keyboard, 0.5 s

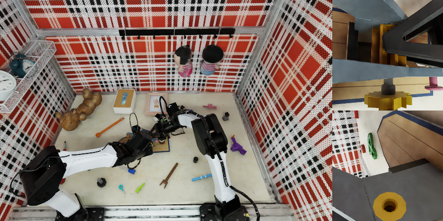R -87 805 491, -88 39 -27, 39 92 3, 30. L -96 793 422, 26 77 58, 92 -37 8, 14. Camera 879, 0 77 64, 100 1 0

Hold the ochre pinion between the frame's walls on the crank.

R> r1 s1 x30 L> w2 x14
